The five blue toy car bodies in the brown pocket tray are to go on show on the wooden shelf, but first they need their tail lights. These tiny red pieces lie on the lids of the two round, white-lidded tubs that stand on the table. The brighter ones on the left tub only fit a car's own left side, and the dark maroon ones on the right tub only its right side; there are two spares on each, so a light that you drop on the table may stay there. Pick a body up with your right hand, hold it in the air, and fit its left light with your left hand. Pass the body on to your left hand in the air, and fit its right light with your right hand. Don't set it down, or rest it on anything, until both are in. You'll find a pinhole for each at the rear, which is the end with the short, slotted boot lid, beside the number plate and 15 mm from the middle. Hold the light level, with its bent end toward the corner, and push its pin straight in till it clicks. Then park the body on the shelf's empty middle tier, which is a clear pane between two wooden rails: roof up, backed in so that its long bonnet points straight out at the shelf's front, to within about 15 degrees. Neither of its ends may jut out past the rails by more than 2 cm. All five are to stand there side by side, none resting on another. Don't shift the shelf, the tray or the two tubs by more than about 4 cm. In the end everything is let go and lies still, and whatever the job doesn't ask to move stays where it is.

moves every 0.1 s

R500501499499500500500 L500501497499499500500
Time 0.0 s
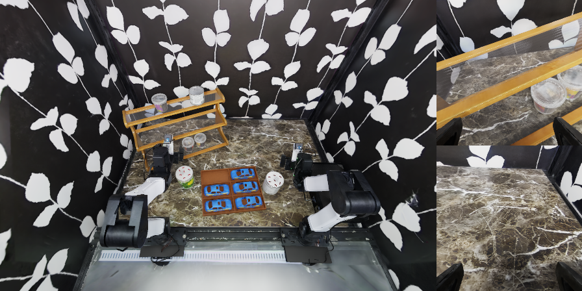C552 R606694389516545588599494485094 L443674390491530595598518504094

R500502498497500500500 L500503495
R500498497497500500500 L502503486498498500500
R500491498 L506502478
R486483504497495500500 L511498476497499498500
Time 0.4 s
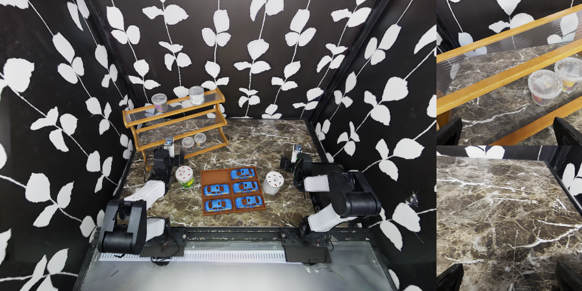C552 R605696387516550585599493485094 L445675386491532594598518503094

R472477511495489499500 L513497479495499495500
R445474519492481499500 L512494490492499492500
R426475520489474498500 L511491498489499490500
R412480510486470496500 L509484505488498491500
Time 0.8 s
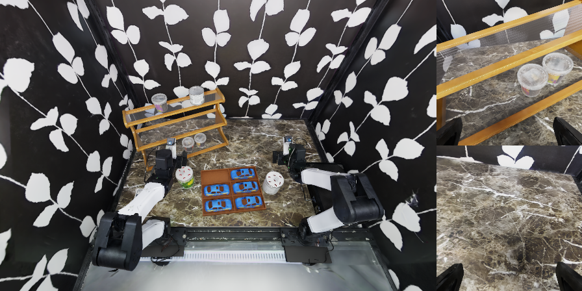C552 R588687394500554584600492505094 L449673383493539592599513502094

R408486500484468495500 L510481506488499491500
R408497484481466492500 L510492500484500493500
R410505472478465489500 L510503494479501495500
R416512456477464486500 L510512487475503498500
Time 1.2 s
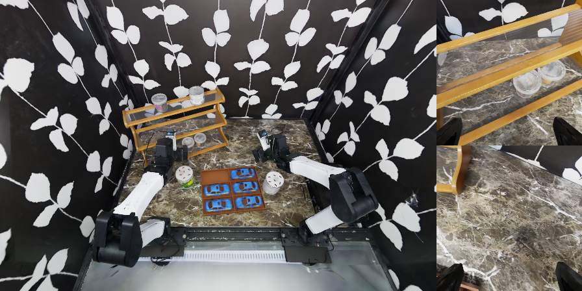C552 R557683392476566571590489542094 L451668385495551586600508501094

R421515446477463484500 L511515482473504500500
R428516436478462483500 L510518476472505501500
R432517431478462483500 L510520471471506501500
R437514426480462483500 L510519466470506501500
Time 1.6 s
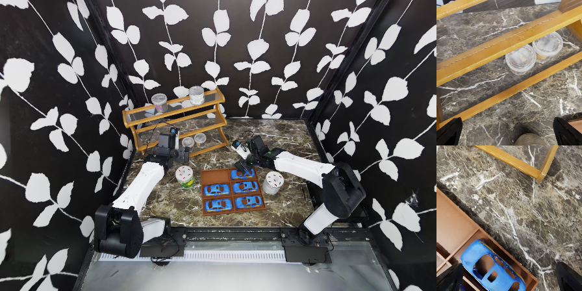C552 R530687375464582544565488575094 L453673381498571570600508495094

R439512424482462484500 L511517463469507502500
R444511420483463485500 L511514459468507502500
R447510419484463485500 L511513455468507502500
R452510418486465486500 L510509455470507502500
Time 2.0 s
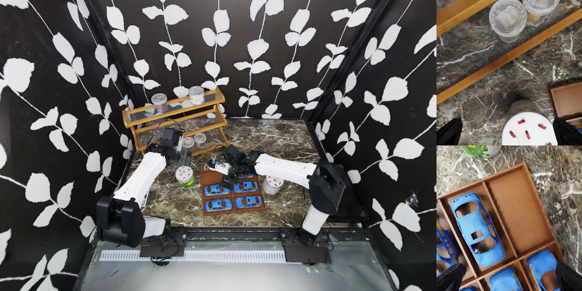C552 R508690351464592517529494596094 L457677372500588548599507487094

R455510419488466487500 L509506456471507501500
R464510430491472490464 L508502466477506501460
R471509442493478493464 L507500474482505501460
R486511463495486495482 L505503481488504500460
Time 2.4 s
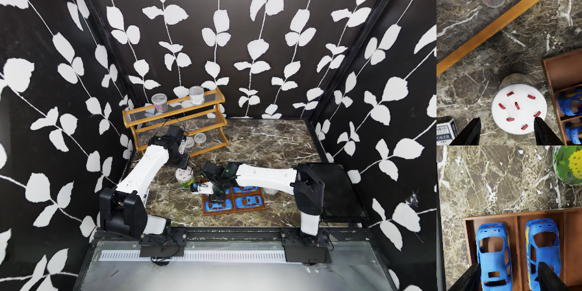C552 R494694329470595500500500600058 L459678364501596529598505480049

R495513479496492496500 L503506486492503500464
R501511490497496497500 L502506490495502500474
R503509493497498497500 L502506492496501500491
R502506494498498498500 L502506492496501500500
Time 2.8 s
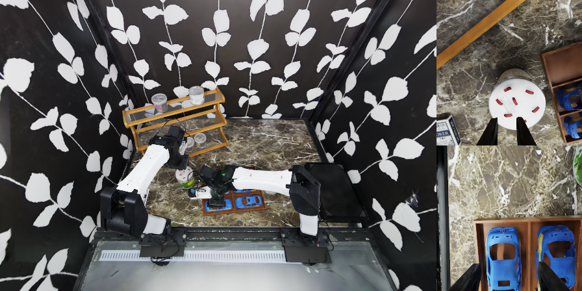C552 R493696327472596498496501600058 L459679363501596526598505479018

R502506494498498498500 L502505493496501500500
R502506494498498498500 L502504494497501500500
R502505494498498498500 L502504494497501500500
R502505494498498498500 L501504494497501500500
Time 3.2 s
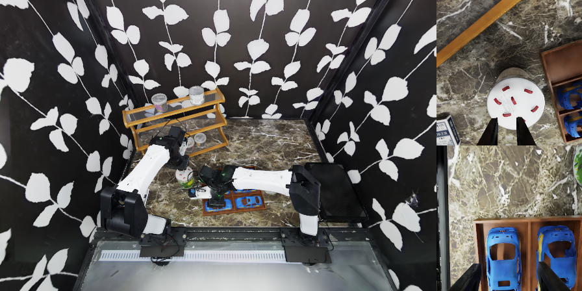C552 R493696327472596498496501600058 L460680362501597525598504479018

R502505494498498498500 L500503495
R502505495498498498500 L500502497
R502503495 L500501498
R502501496
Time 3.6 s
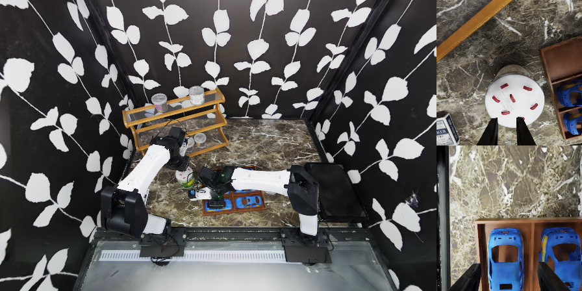C552 R493698326473596497495502600058 L460681361501597523598504478018

R502500498
R502500499
hold
hold
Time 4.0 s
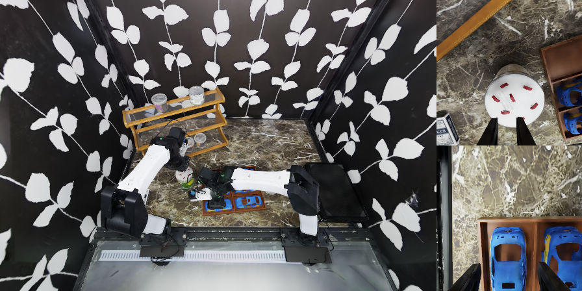C552 R493698325473596496494503600058 L460681361501597523598504478018

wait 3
R499503501500500501500
R499506501501499502500
R499512500
R499516501
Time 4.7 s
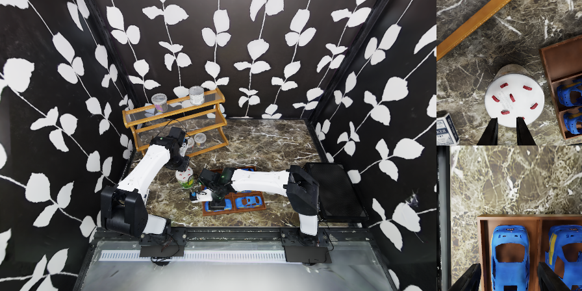C552 R495701325475597495494503600058 L460681361501597523598504478018

R497517502501499503500
R495517502
R495517502501499502500
R495515503
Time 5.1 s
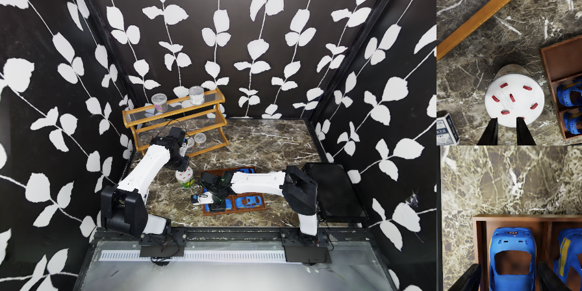C552 R495706324475597495493503600058 L460681361501597523598504478018

R496511503
R497508502
R497504502
R497503502
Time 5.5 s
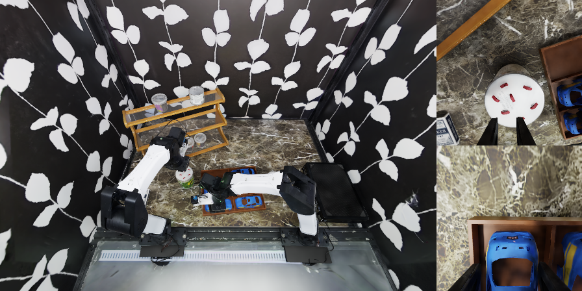C552 R495708324474596495492503600058 L460681361501597523598504478018

R497502502
R498502502
R498502502
R498502501
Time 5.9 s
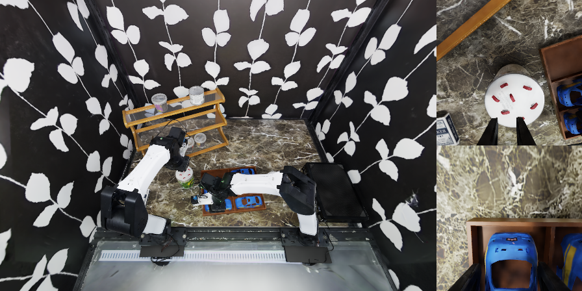C552 R495708325473596496492502600058 L460681361501597523598504478018

R499501501
hold
hold
hold
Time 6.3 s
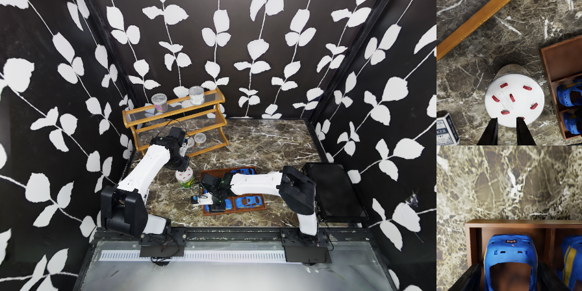C552 R495709325473596496492502600058 L460681361501597523598504478018

hold
R500499500499500499460
R500499500499500499460
R500499500499500499460
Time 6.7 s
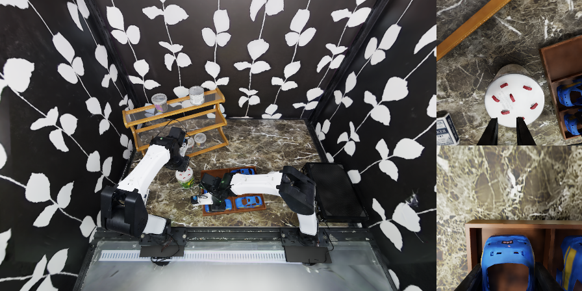C552 R494709325473596496492502600050 L460681361501597523598504478018

R500499500499500499460
R500499500499500499460
R502498499
R504496498499500498490
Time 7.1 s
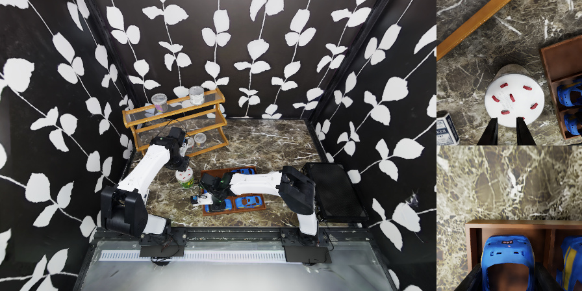C552 R494709325473596495492503600050 L460681361501597523598504478018

R505489497
R504481497499500498490
R507470497498500497490
R508460497498500496490
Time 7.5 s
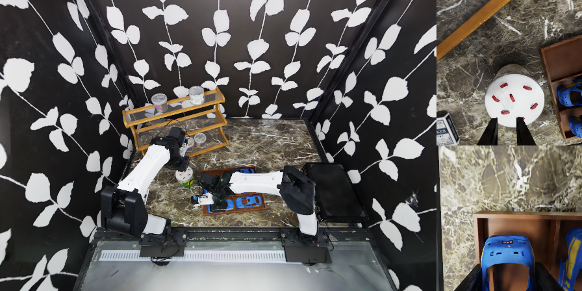C552 R496706323479597493492506600050 L460681361501597523598504478018

R495442505498503508490 L499500502501490499500
R484428512497505519490 L499501504501481498500
R499430531493513532490 L502504504502470498500
R516435549489521540490 L504506504502462498500
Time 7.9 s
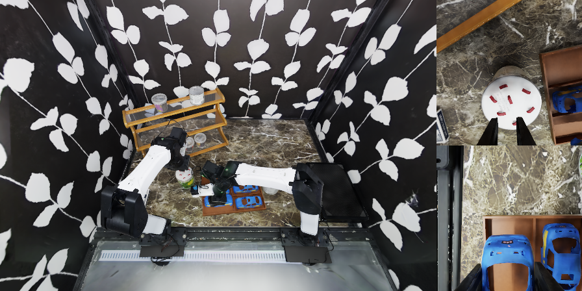C552 R497692329464593488498512599050 L461681361500597524600502493018

R525447551491521538490 L503507504503465498500
R518455544495517533490 L501507506503470499500
R501465524500508525490 L498510505502479500500
R495472510502503518490 L497512504502486501500
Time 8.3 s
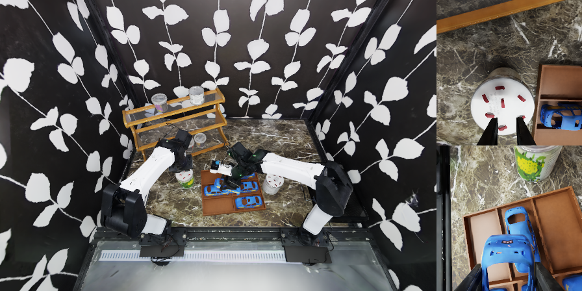C552 R507684343441580491514521597050 L462683361497597525599499517018

R494476504503502513490 L496513502500491502500
R495479503503501510490 L495511502500494502500
R495480503504501508490 L496506504501496502500
R496481503504501507490 L496504503501497502500
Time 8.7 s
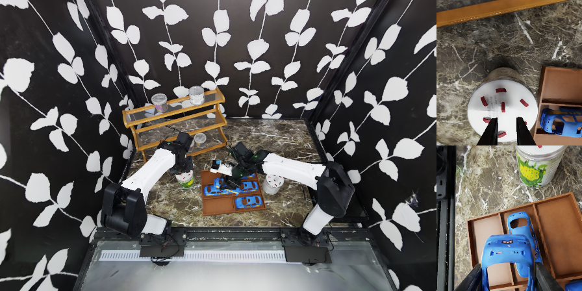C552 R506683343438578490513522597050 L462686361496597525598499521018

R497481504504502507490 L496502503500497502500
R497481504504502507490 L496502503500497502500
R497483503503501506490 L496502502500497502500
R498489503502501504490 L496502502500497502500
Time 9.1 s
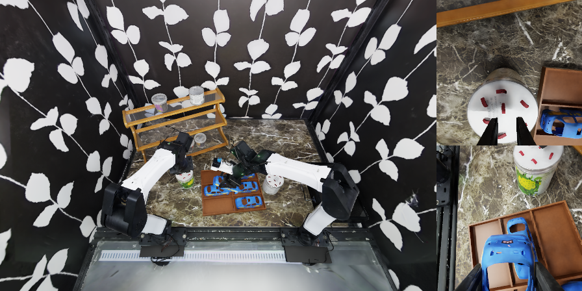C552 R506678343434575493513520597050 L462686361495597525598499521018

R499497502 L496501502500498502500
L497501502
R500502500 L498500501
R501502499
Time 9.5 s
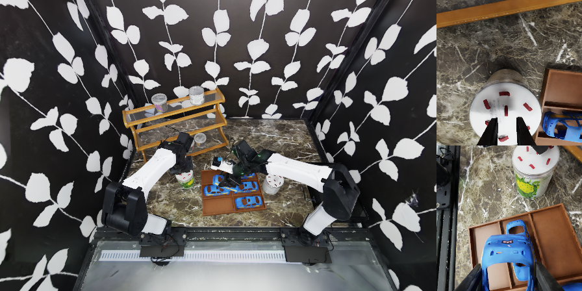C552 R505678344433574494513520597050 L461687361493597525597501523018

R501502500
R500502500
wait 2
L500502501499500501500
L499505501
L499508501497500502500
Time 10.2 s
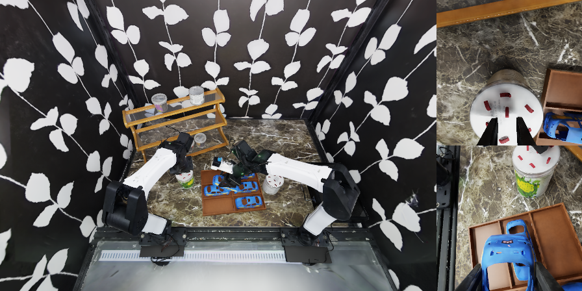C552 R505678344433574494513520597050 L461687361493597524597502523018

L499509501496500502500
L500509500497500501500
L500506500498500501500
L500502501
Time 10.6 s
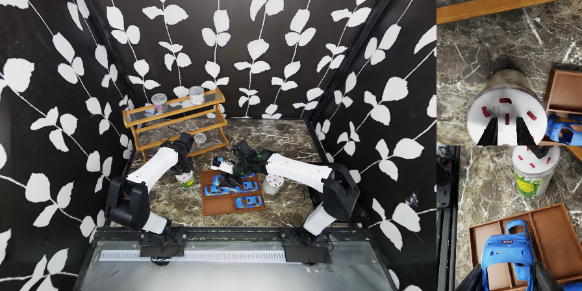C552 R505678344433574494513520597050 L461690361491597521597504523018

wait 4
L500501500
L500500500
L500500500500500500495
L500500500500500500495
L500500499499500500494
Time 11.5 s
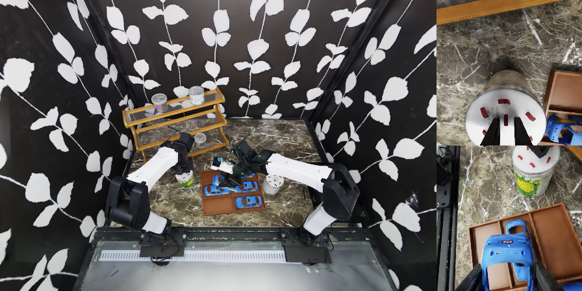C552 R505678344433574494513520597050 L461690362491597521597504523013

L500500499499500500495
L500500498499500500495
L500500498499500500495
L499500498499500500495
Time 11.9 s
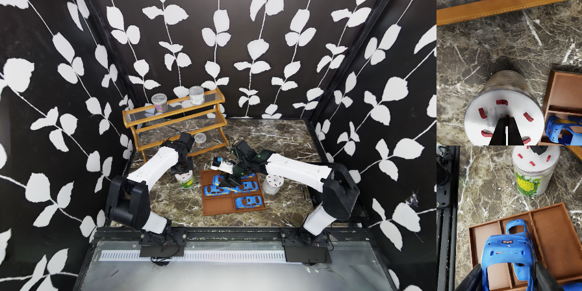C552 R505678344433574494513520597050 L461690362491597521597504523002

L499500498
L500500498
L501500498
L501496499501500499507
L500492500503500499500
L499490497502500499500
L499489494501500499500
L510483490496507492500
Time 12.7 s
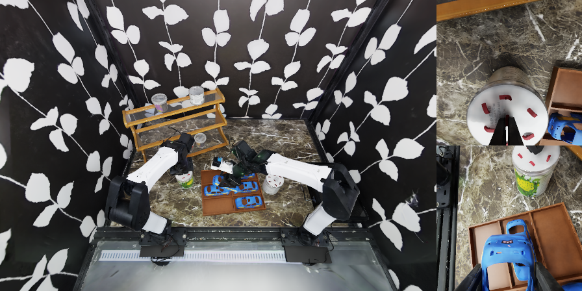C552 R505678344433574494513520597050 L461690360491598518597505522002

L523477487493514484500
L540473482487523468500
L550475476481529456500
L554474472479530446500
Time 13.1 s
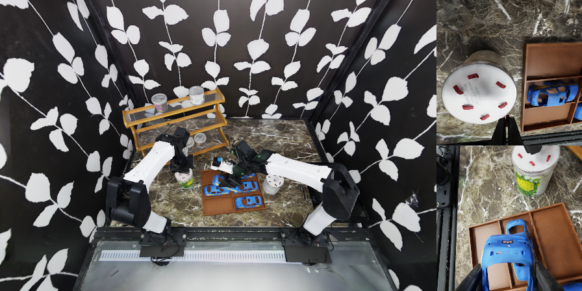C552 R505678344433574494513520597050 L469684357519598505598481507002

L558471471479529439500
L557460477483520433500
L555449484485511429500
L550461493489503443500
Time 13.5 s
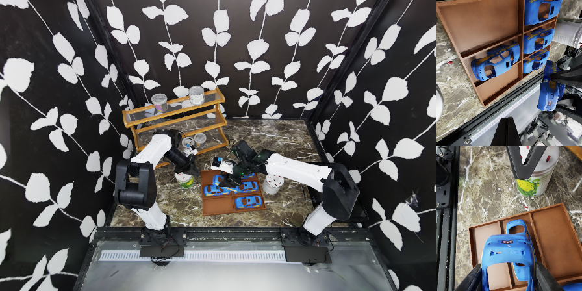C552 R505678344433574494513520597050 L483680352567571478573432502000

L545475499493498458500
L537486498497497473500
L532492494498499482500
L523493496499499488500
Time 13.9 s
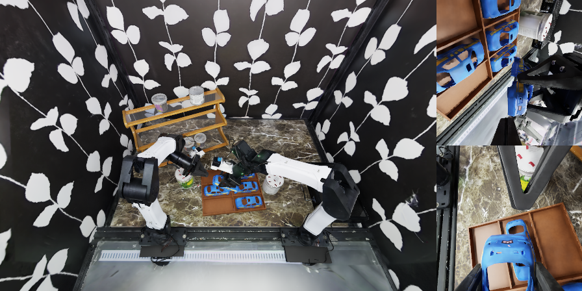C552 R505678344433574494513520597050 L493679350581553474556417507000

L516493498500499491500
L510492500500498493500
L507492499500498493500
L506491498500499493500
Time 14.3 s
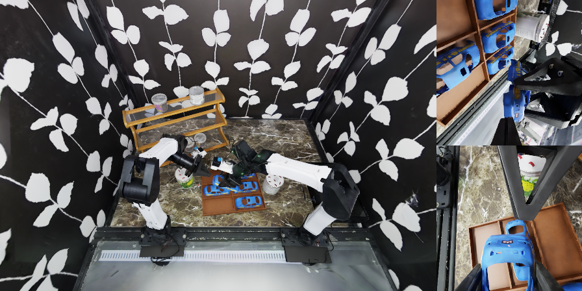C552 R505678344433574494513520597050 L495679350582551475554416507000

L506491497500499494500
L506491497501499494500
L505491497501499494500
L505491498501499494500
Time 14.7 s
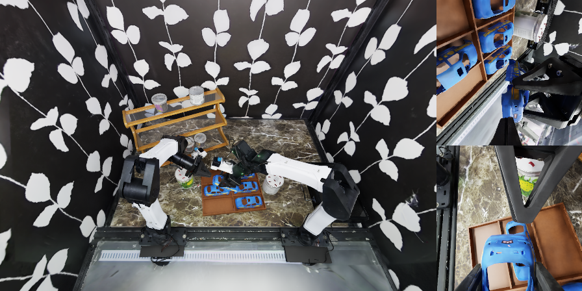C552 R505678344433574494513520597050 L496679350584549475552415508000

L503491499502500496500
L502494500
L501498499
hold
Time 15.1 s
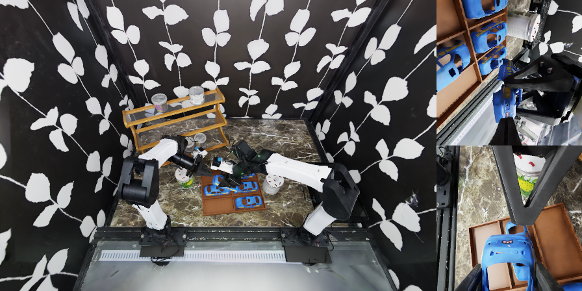C552 R505678344433574494513520597050 L497677350585547476550414508000

hold
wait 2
L497500498500501500500
L494498495499502500500
L486495495498502502500
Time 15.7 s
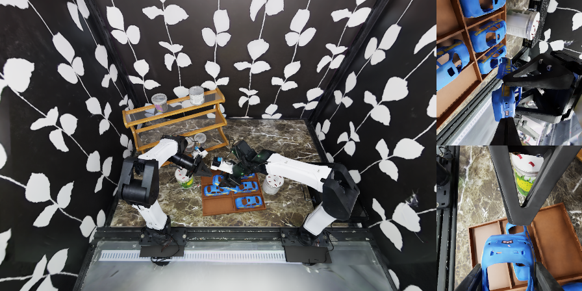C552 R505678344433574494513520597050 L496676349585546475549413506000

L479492496496503503500
L467500506490495520500
L457512513483489537500
L457522512479480550516
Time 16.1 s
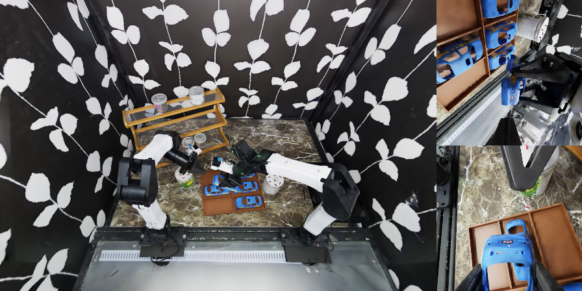C552 R505678344433574494513520597050 L488675351578558477562422513003

L458524509478473557516
L459524507481464558509
L459521511485457558500
L456519516490449555500
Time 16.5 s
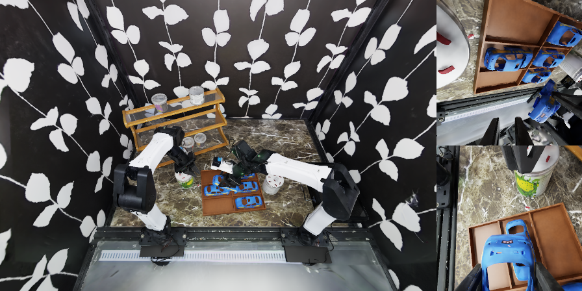C552 R505678344433574494513520597050 L478680351547586481582465545015

L453519519494443553500
L450516521500437550500
L448513521505434548500
L449510520511435542500
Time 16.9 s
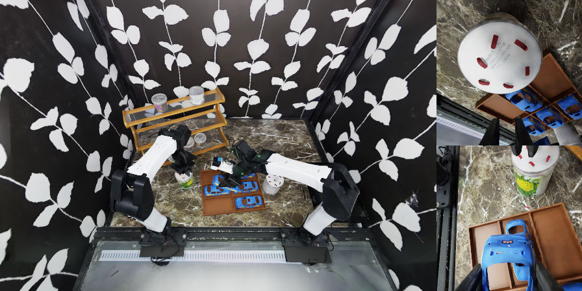C552 R505678344433574494513520597050 L468682353512599494555498584015

L451508519515438538500
L463509513514455528500
L473511509510471520500
L481510507507484513500
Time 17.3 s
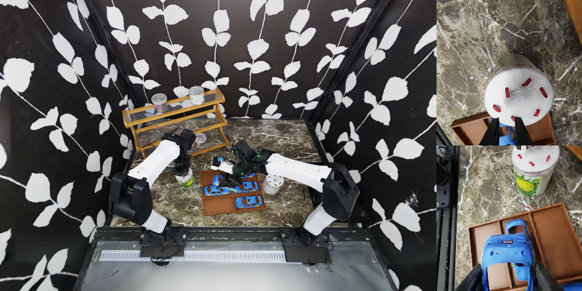C552 R505678344433574494513520597050 L461685353490600502519500598015

L485507506505490510500
L487503506504494508500
L488501506503495508500
L488500505503496507500
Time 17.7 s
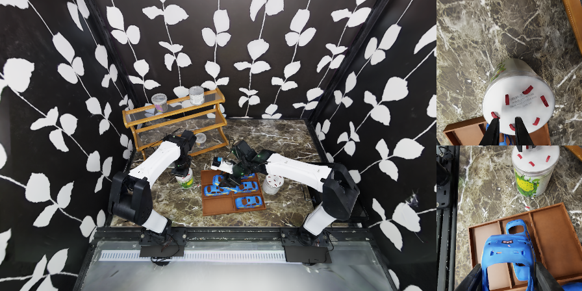C552 R505678344433574494513520597050 L460687354488599503515499599015

L489500504502497507500
L489500504502497507500
L489500504502497507500
L490500503502497506500
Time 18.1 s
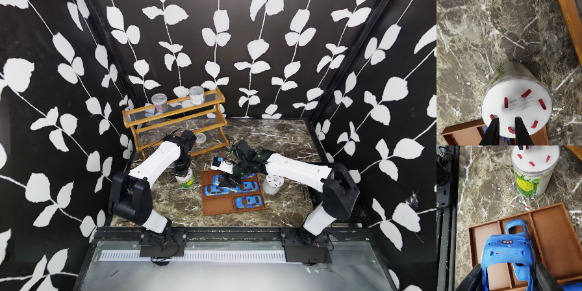C552 R505678344433574494513520597050 L459686354486599504513498599015

L492501502501498505500
L495501501500499503500
L497501500
hold
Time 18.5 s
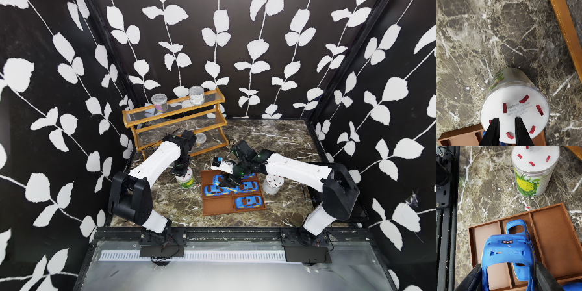C552 R505678344433574494513520597050 L458686355482598505512497599015

hold
hold
hold
hold
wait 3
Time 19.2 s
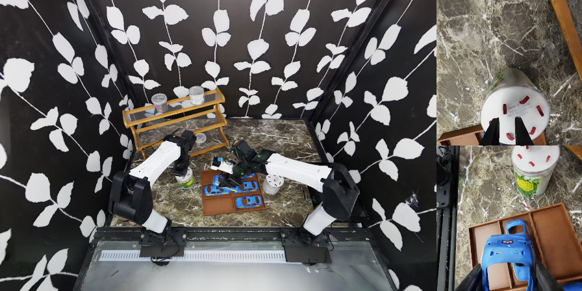C552 R505678344433574494513520597050 L458686355482598505512497599015

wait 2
L500503499498500501500
L498506499497499502500
L497509498496498503500
L497510499496498503500
L497508499497498503500
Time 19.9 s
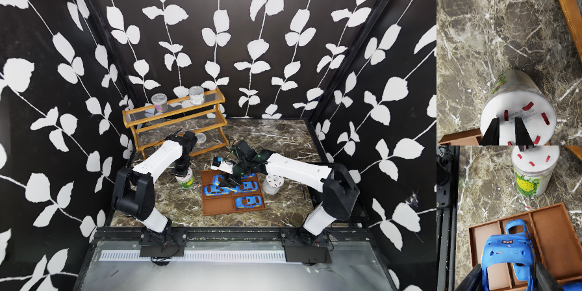C552 R505678344433574494513520597050 L458689354480598500512502599015

L497506499497498503500
L497503499
L497502499
L497502499
L497502499
L497502499
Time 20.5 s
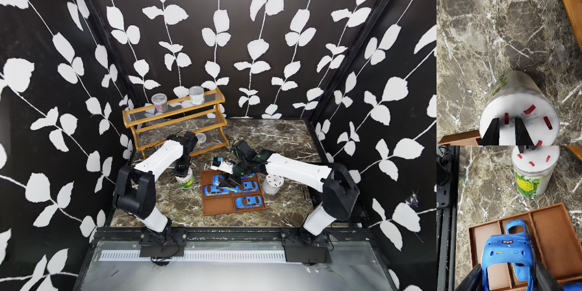C552 R505678344433574494513520597050 L457690354480598499511503599015

L497502499
L498502499
L498502499
L499502499
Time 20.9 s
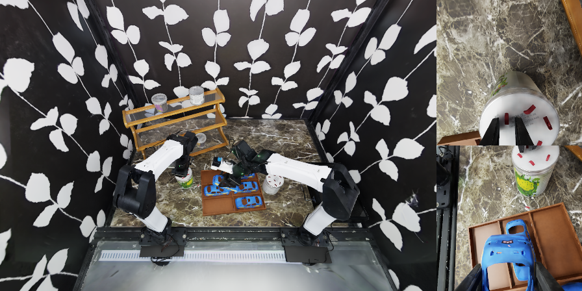C552 R505678344433574494513520597050 L457690354479598499510503599015

L499502499
L499502499
L499502499
L499502499
L499502499
L499502499
L499502499
L499503499
L499503499
L499503499
L500503499
L500503499
L500503499
L499503499
L499503499
L499503499
L499503499
L499503499
L499503499
L500503499
L500503499
L500503499
L499503499
L498500499500500501500
L496497500502500502500
L497497500
L498498499
L499499499501500500500
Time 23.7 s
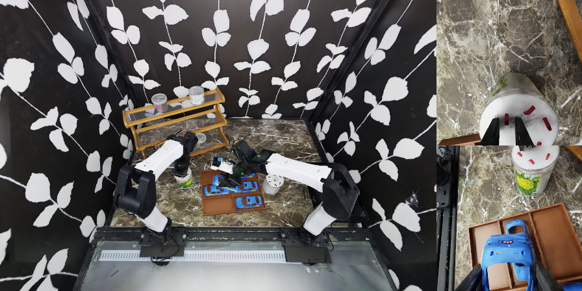C552 R505678344433574494513520597050 L456690354477597499510503599015

L499500499500500500500
L500501499
L500502499
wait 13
L500502499
L500502499499500500500
L500502499
L500502499
L500502499
L501502499
L501502499
L500502499
L500502499
L500502499
L500502499
L500502499
L500502499
L501502499
L501502499
L500502499
L500502499
L500501499
L500500500500500499500
L500500500500500499495
L501500500500500499495
L501500500500501499495
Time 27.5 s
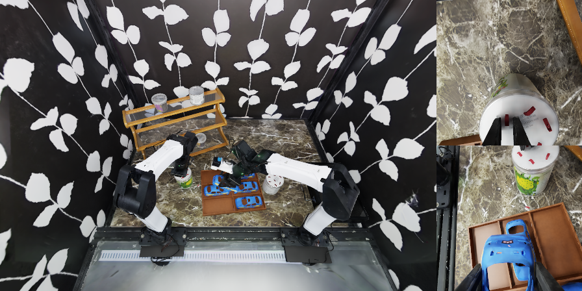C552 R505678344433574494513520597050 L456690354476597499510503599011

L502500500500500499495
L502500500500500499495
L502500500500500499495
L502500501
